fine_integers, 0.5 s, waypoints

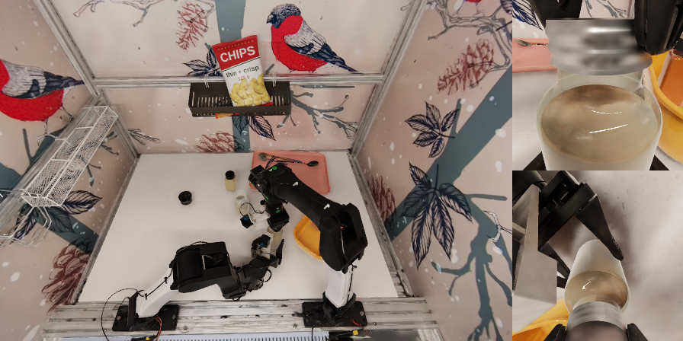R 260 -121 134, -10 -6 -99, 94 33 -12, 40. L 245 -122 43, 88 -47 -10, -46 -88 9, 63. Camera -124 -55 883, 65 0 -76, -2 -100 -1
26019,-12081,13364,-17771,-25264,1659,4036,24458,-12211,4267,20386,-4098,18037,6261

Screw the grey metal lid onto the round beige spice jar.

26012,-12481,10964,-17852,-25320,1657,3020,24439,-12162,4281,20436,-4098,18006,4734
